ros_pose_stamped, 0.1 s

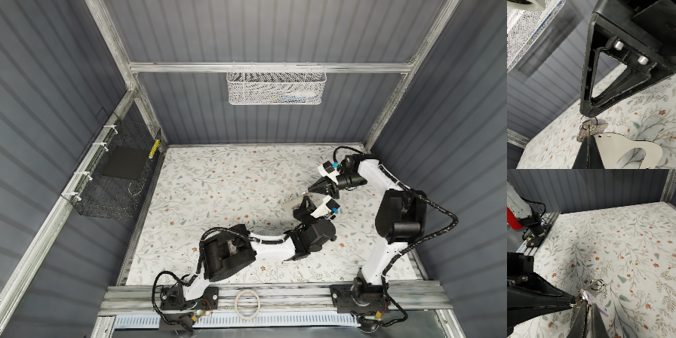R 330 -150 202, -7 95 -30, 99 3 -14, 5. L 298 -128 186, 99 -7 -10, -11 -73 -67, 2. Camera -104 78 900, 61 -1 -79, -2 -100 0
right_pose: {position: {x: 0.3303, y: -0.1503, z: 0.2020}, orientation: {x: -0.590, y: -0.551, z: -0.368, w: 0.461}}
right_gripper: {position: 0.0050}
left_pose: {position: {x: 0.2976, y: -0.1278, z: 0.1861}, orientation: {x: -0.680, y: 0.293, z: -0.634, w: 0.223}}
left_gripper: {position: 0.0016}

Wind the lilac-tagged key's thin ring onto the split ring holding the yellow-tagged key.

right_pose: {position: {x: 0.3274, y: -0.1502, z: 0.1984}, orientation: {x: -0.581, y: -0.534, z: -0.381, w: 0.481}}
right_gripper: {position: 0.0060}
left_pose: {position: {x: 0.2968, y: -0.1303, z: 0.1820}, orientation: {x: -0.703, y: 0.231, z: -0.653, w: 0.162}}
left_gripper: {position: 0.0000}
